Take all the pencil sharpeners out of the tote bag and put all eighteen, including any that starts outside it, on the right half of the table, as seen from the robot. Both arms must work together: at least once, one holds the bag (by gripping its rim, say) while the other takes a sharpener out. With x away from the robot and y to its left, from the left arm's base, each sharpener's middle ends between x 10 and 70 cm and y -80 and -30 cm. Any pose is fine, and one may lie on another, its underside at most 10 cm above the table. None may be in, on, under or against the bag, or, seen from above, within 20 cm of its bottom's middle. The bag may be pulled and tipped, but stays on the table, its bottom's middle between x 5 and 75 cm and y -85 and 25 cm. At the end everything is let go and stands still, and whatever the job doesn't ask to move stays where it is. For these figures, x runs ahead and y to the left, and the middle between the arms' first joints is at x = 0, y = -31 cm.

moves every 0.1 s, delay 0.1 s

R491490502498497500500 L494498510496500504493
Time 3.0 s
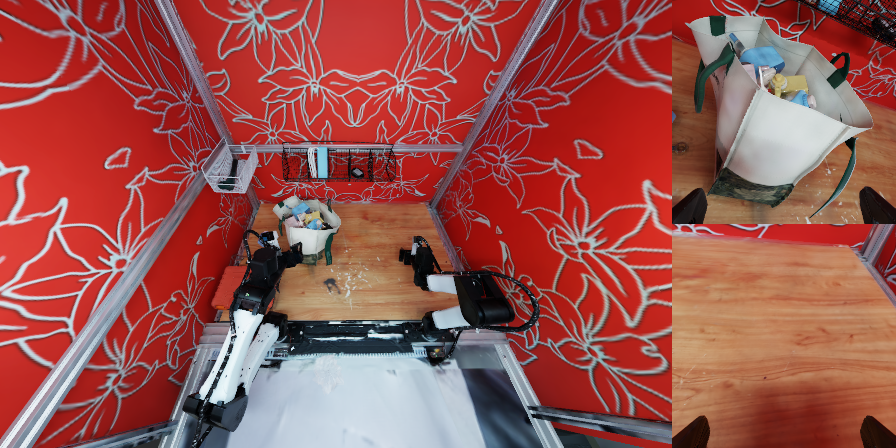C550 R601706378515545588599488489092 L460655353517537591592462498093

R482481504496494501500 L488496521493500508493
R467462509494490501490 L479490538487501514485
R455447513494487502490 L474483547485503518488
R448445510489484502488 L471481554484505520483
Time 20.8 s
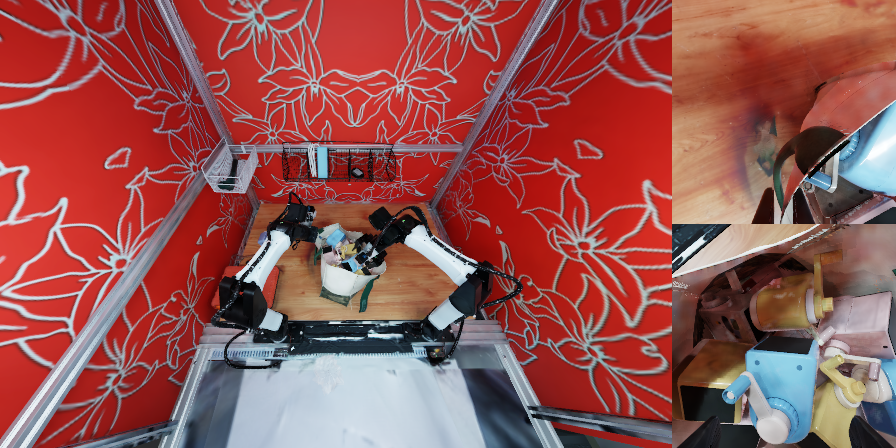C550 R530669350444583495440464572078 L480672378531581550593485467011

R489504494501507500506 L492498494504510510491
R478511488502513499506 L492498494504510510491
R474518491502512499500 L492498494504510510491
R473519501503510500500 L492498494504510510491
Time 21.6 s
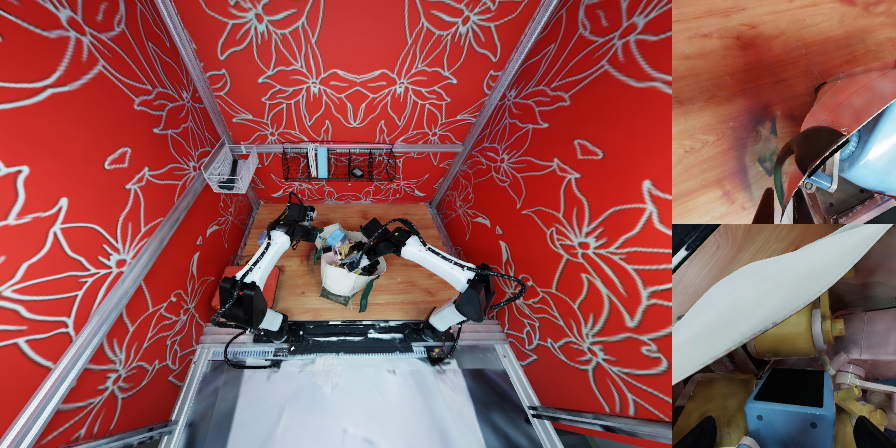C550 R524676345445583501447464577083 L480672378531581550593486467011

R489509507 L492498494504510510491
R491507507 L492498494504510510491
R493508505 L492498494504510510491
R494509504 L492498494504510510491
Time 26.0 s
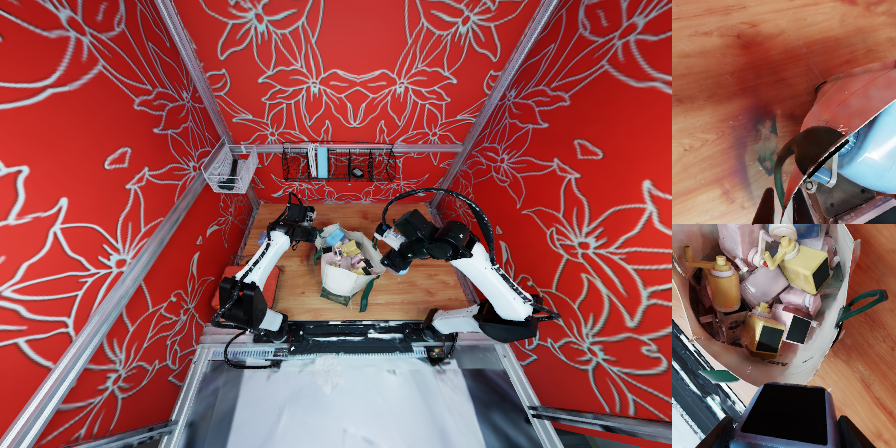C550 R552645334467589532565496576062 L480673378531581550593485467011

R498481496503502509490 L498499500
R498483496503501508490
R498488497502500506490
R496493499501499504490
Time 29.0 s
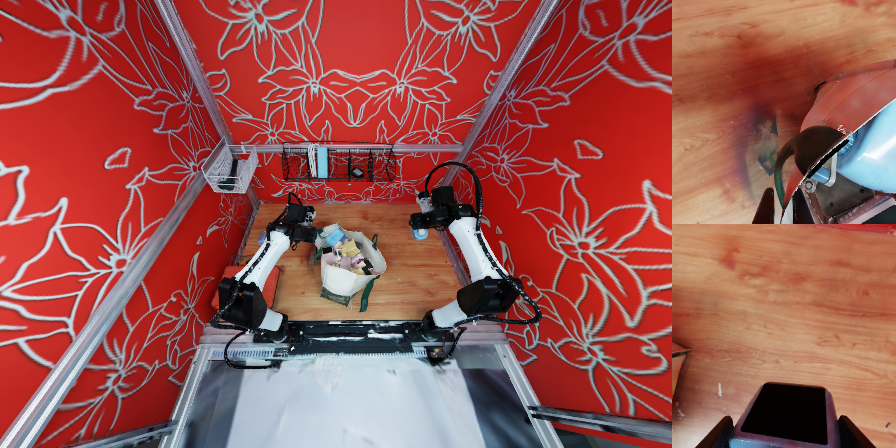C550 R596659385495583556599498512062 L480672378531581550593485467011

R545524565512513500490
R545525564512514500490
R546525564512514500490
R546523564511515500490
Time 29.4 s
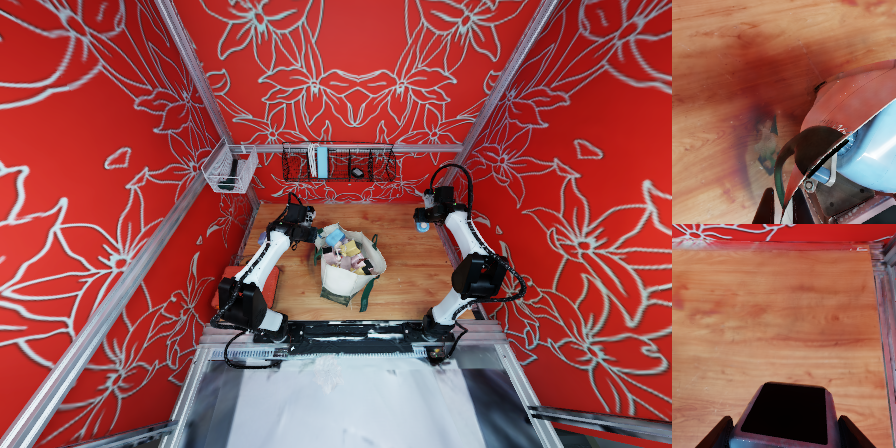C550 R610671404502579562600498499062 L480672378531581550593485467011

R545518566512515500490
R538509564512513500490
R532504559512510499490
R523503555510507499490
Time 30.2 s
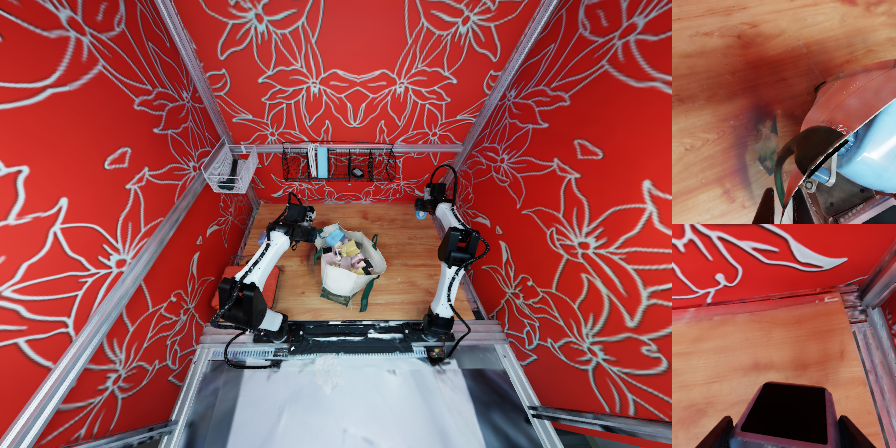C550 R625688440510572569599500486062 L480672378530581550593485467011

R506516517500503500490
R504517508500503500490
R505515507501503500490
R505515508502503500490
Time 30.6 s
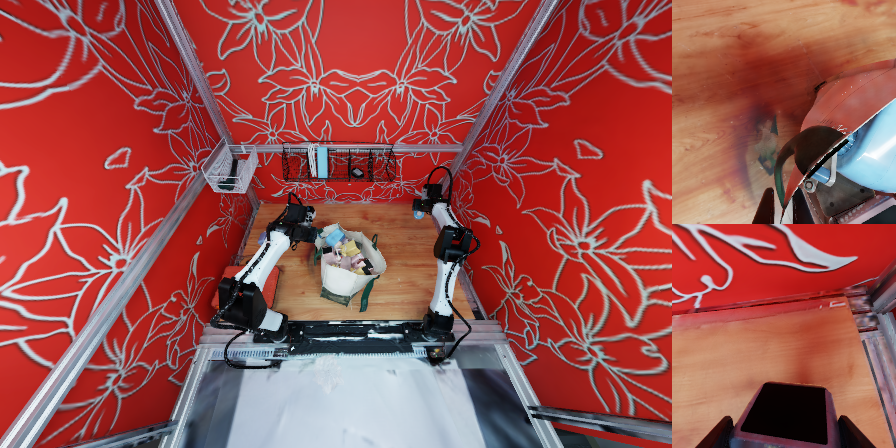C550 R626695445510572568599500486062 L480672378530581550593485467010

R505519508502503500490
R504518505501503500522
R504516503500503500522
R504510502500503500519
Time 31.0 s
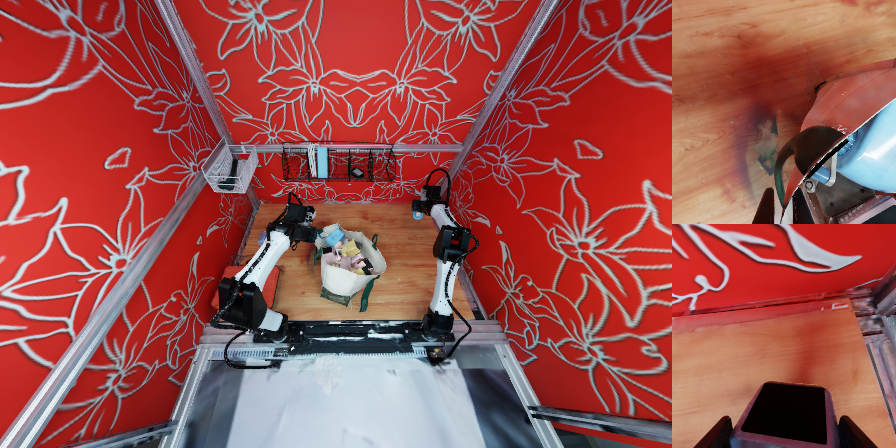C550 R626697446510571570599500485063 L480672378530581550593485467010

R504509501499504500500
R504511499498504501500
R504512498498504501500
R503499493498503501500
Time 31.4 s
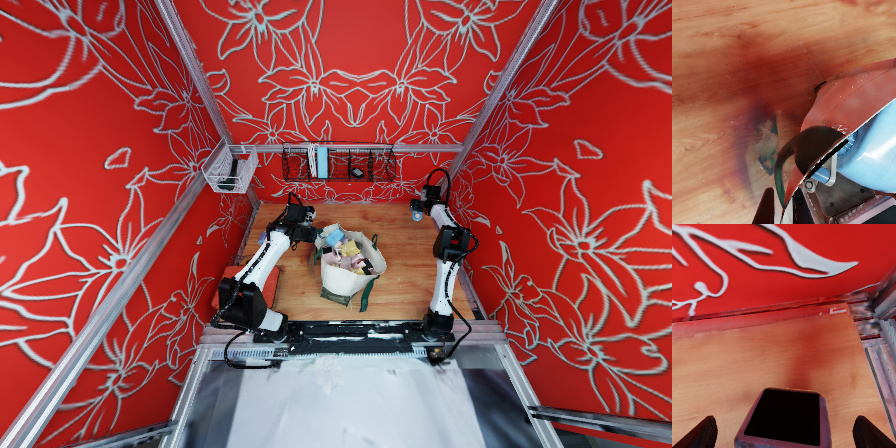C550 R627697447511570571599500485082 L480672378530581550593485467010

R501486488
R498472473
R496459459
R491442443499500500500
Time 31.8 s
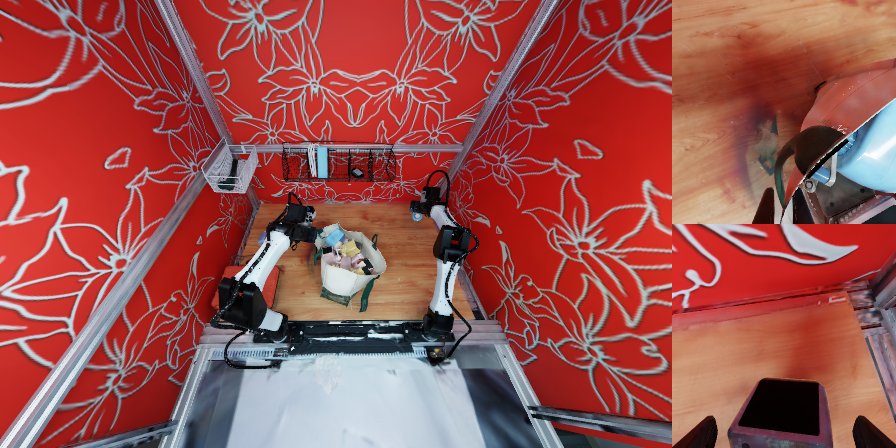C550 R626699443512573568599500483082 L480672378530581550593485467010

R488427438501499499500
R476429437500496498500
R466440437497492499500
R455457438492488499500
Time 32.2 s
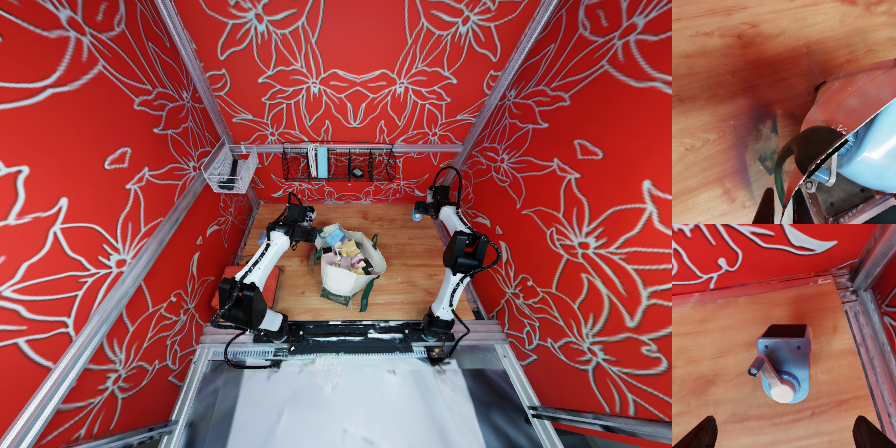C550 R624684428512573567599500483082 L480672378530581550593485467010

R444469438488485499500
R439474437485483498500
R439474434485482498500
R442472432485482498500
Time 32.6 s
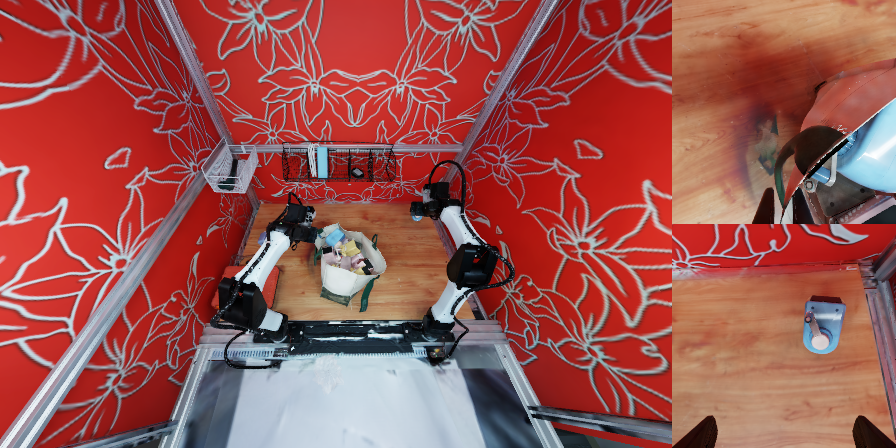C550 R607670411504577563600498496082 L480672378530581550593485467010

R444468431486483498500
R445464432487483498500
R446462431487483499500
R447465429488483499500
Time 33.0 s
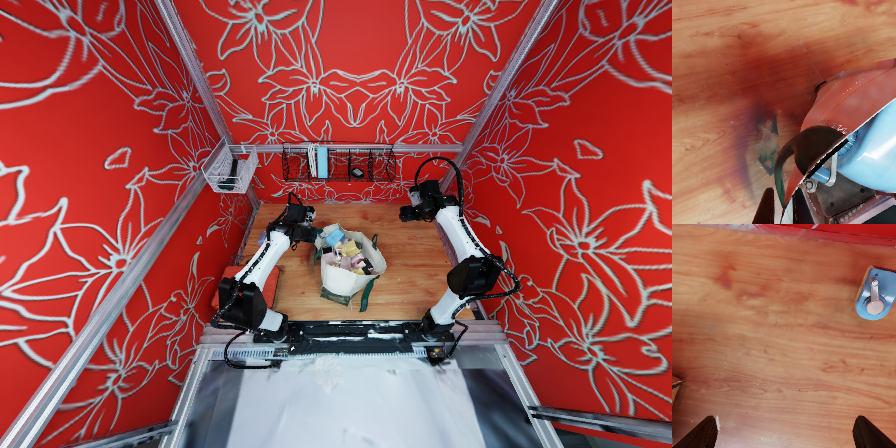C550 R588661395494584553599498514082 L480672378530581550593485467010

R448468427488483498500
R448474425489481498500
R449476426491480498500
R452480426493479499500
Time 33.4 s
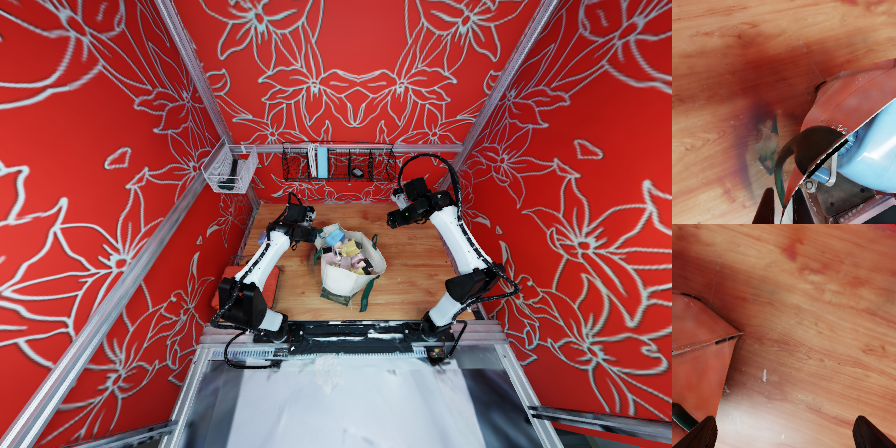C550 R571653381486588545594498533082 L480672378530581550593485467010

R453482427495478499500
R454483430497477500500
R455483433499477500500
R463484442500480501495
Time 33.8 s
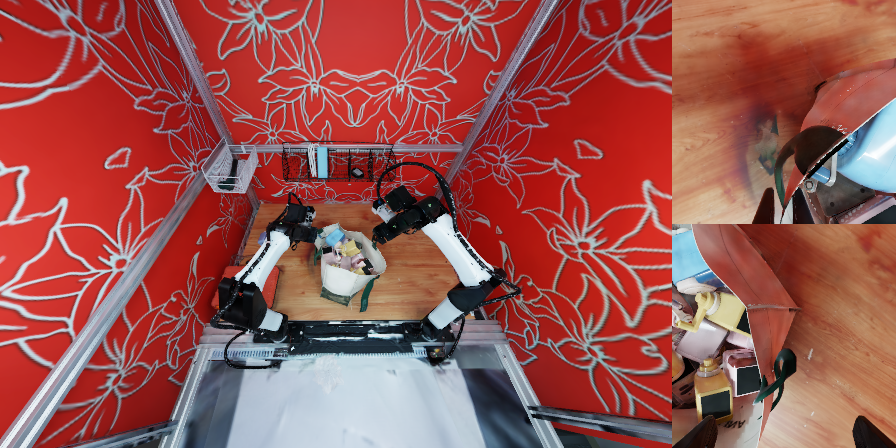C550 R550649360476591535581499559082 L480672378530581550593485467010

R471485450500483501495
R488487467500490501500
R500488479500496501500
R508490487
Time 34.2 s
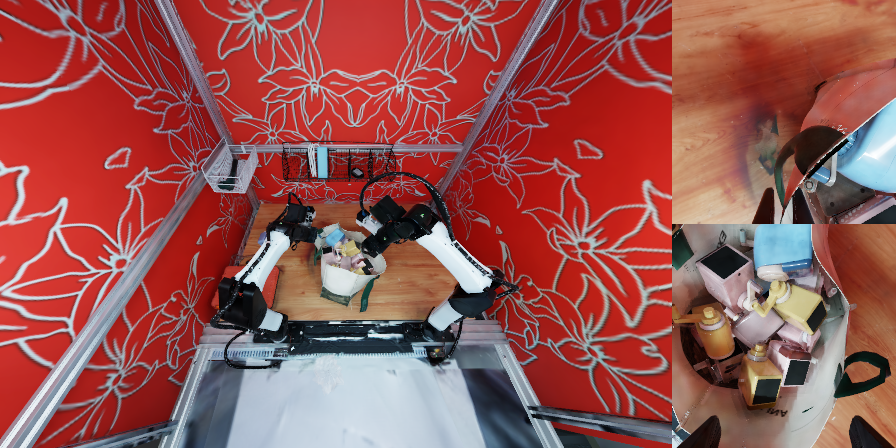C550 R538647348469590530569499573078 L480672378530581550593485467010

R509491489
R510491490
R510491490
R508491491
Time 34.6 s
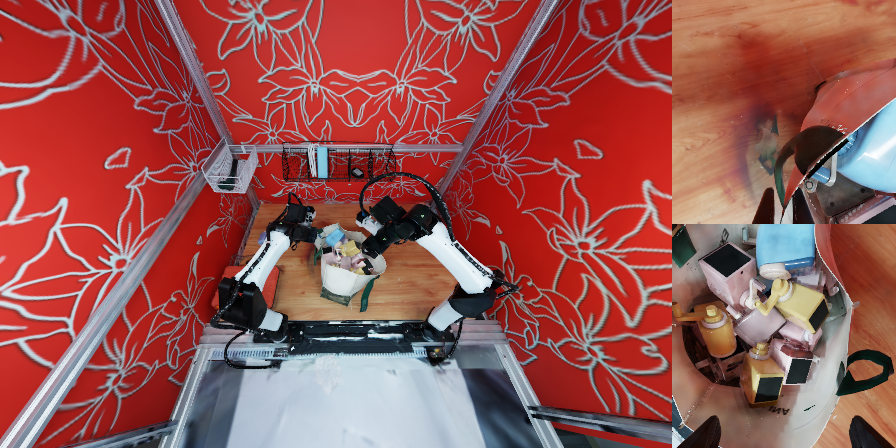C550 R539647348470591530569499573078 L480672378530581550593485467010

R506492493
R503496496
hold
R499503501
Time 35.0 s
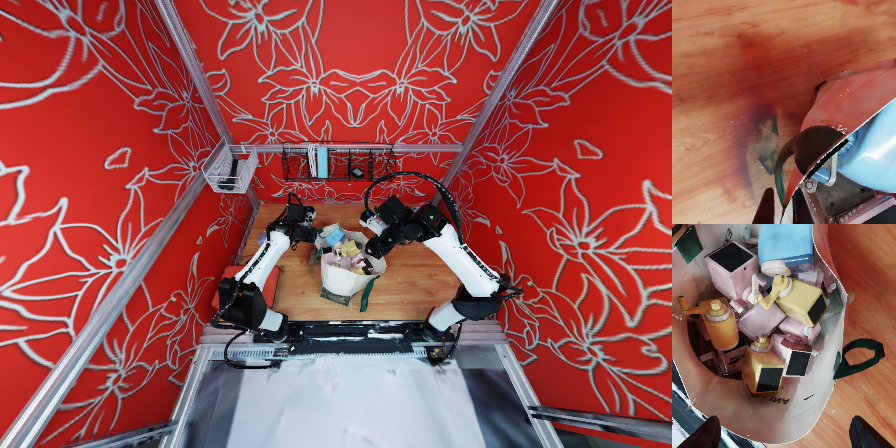C550 R541644345469590531569499573078 L480672378530581550593485467010

R499503501
R498503501
R498503501
R499503501
R499503502
R499503502
R499503501
R498502501
R498502501
R499501502
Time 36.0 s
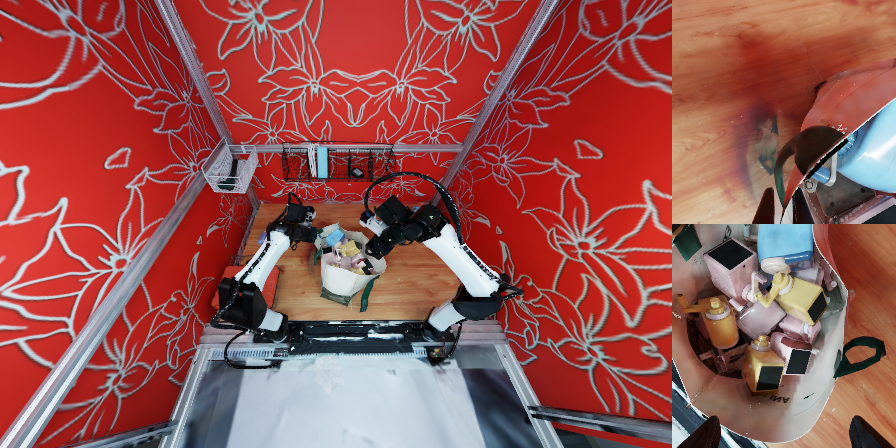C550 R541645345469590530569499572078 L480672378530581550593486467010

R499501502
R499501501
R498501501
hold
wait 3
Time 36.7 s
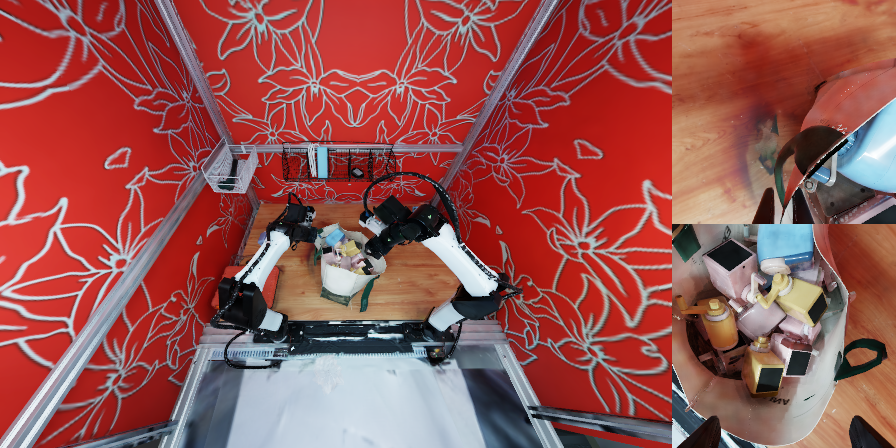C550 R540645346469590530569499572078 L480672378530581550593486467010

hold
R497506505501493495495
R494513511503487490495
R488524520505477483500
R485530526507469478500
R482533532509461475500
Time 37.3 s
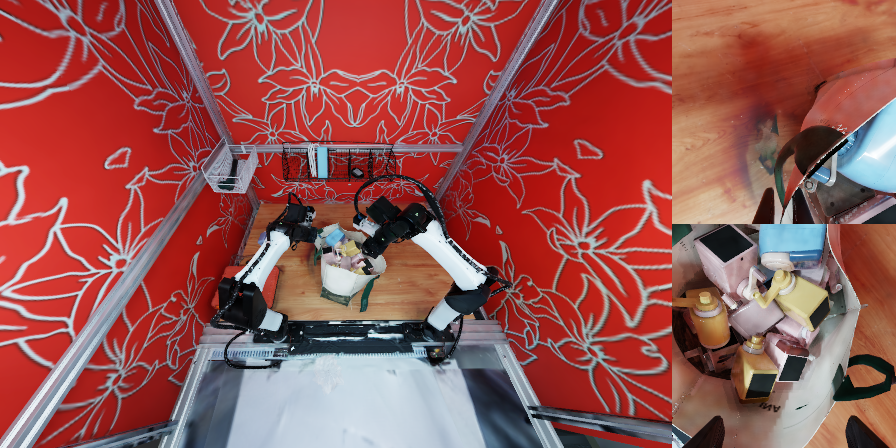C550 R538649349474593527562495578074 L480672378530581550593486467010

R481535534509456474500
R480536535509453475500
R480537535508452476500
R482534531506456479500
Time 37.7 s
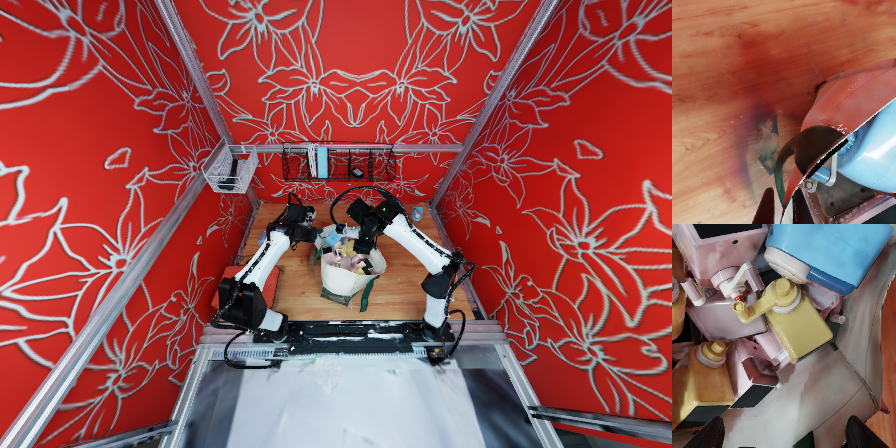C550 R531665362489597524520479596074 L480672378530581550593486467010

R484530528504462483500
R490517517503473489500
R496505509503483494500
R500496503503491497500
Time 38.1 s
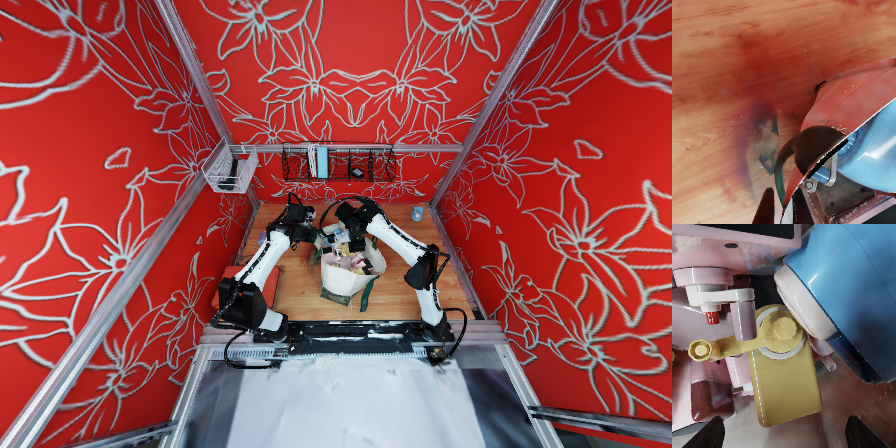C550 R526675370496597523486477596073 L480672378530581550593486467010

R501494502502495498500
R501494501502496499500
R501494501502497499500
R502497500
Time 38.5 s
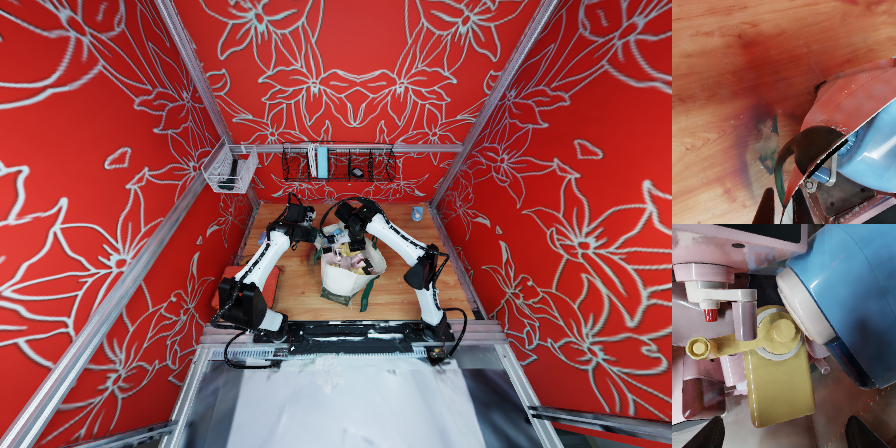C550 R525675371496597524479475595073 L480672378530581550593486467010

R502497499
R501497499
R501498499
R501498498
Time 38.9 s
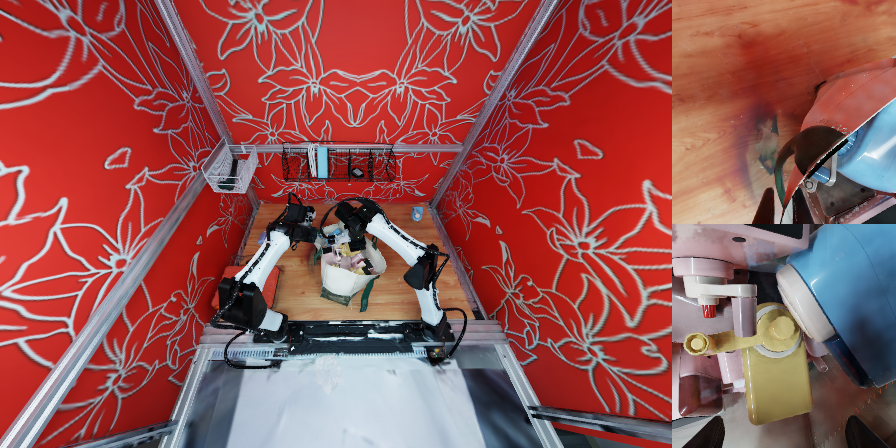C550 R525674372496597525478475594073 L480672378530581550593486467010

R501499498
R501500498
R501500498
hold
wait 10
